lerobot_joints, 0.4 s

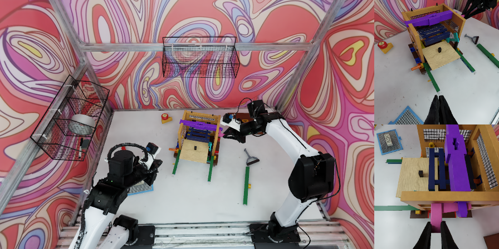R joints 10 102 87 -52 -41 -58, 382 -125 204, 20 70 -69, 97 -25 3, 13. L joints -18 39 45 -40 20 12, 215 172 257, 65 -56 -52, -65 -76 1, 0. Camera -119 63 905, 63 -1 -77, -2 -100 -1
{"right_j1.pos": 10.5, "right_j2.pos": 101.6, "right_j3.pos": 87.2, "right_j4.pos": -51.8, "right_j5.pos": -40.7, "right_j6.pos": -57.8, "right_grip.pos": 14, "left_j1.pos": -18.1, "left_j2.pos": 38.7, "left_j3.pos": 45.3, "left_j4.pos": -40.0, "left_j5.pos": 19.8, "left_j6.pos": 12.3, "left_grip.pos": 0}

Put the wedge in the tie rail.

{"right_j1.pos": 9.6, "right_j2.pos": 102.8, "right_j3.pos": 89.4, "right_j4.pos": -49.5, "right_j5.pos": -38.8, "right_j6.pos": -57.8, "right_grip.pos": 0, "left_j1.pos": -18.1, "left_j2.pos": 38.7, "left_j3.pos": 45.3, "left_j4.pos": -40.0, "left_j5.pos": 19.8, "left_j6.pos": 12.3, "left_grip.pos": 0}
